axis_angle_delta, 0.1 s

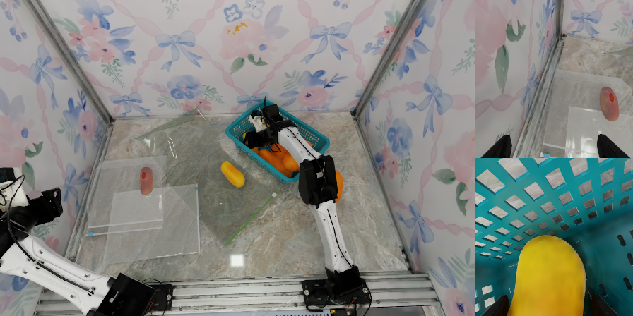R 578 -76 28, 36 48 -80, 38 -86 -34, 64. L 210 494 318, 82 20 -54, 25 -97 1, 74. Camera -85 -2 918, 55 -1 -84, -3 -100 -1

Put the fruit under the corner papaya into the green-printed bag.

right position: 0.5 0.2 0.4; rotation: -0.28 -0.96 -0.01 1.6; gripper: 6.5
left position: 0.0 0.0 0.0; rotation: -0.52 -0.14 -0.84 0.1; gripper: 7.5
